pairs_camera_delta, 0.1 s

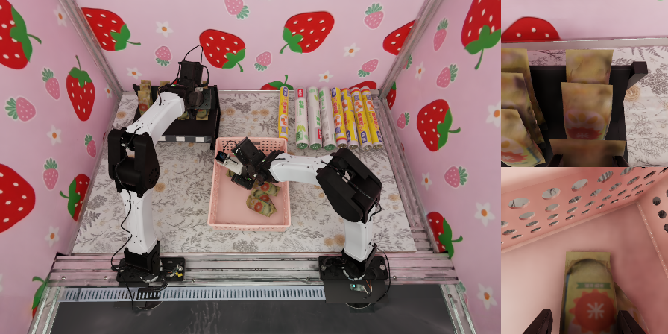R -37 24 975, -37 9 92, 43 -87 26, 53. L -183 -244 995, 1 -21 98, 100 4 -1, 32. Camera 889, -1 -51 -86

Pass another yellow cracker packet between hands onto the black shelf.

R: position x=-11 y=-10 z=+3 rotation rx=+0.8 ry=-1.2 rz=+0.7 grip=+1 | L: position x=+0 y=-4 z=+1 rotation rx=+0.2 ry=+0.1 rz=+0.1 grip=-2
